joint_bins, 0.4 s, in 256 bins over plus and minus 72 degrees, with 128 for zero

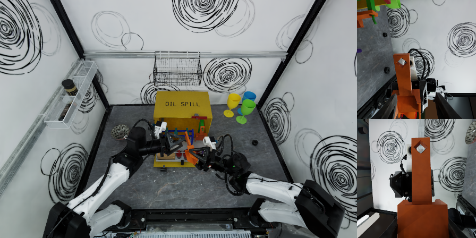R joints 42 70 22 59 -29 95, 201 0 279, 28 95 16, 5 15 -99, 52. L joints -26 63 42 12 49 -77, 244 45 307, 25 -96 -11, -9 -13 99, 52. Camera -119 63 901, 64 -2 -77, -1 -100 1

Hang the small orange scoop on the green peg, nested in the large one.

128 128 128 128 128 128 112 128 128 129 127 128 128 146
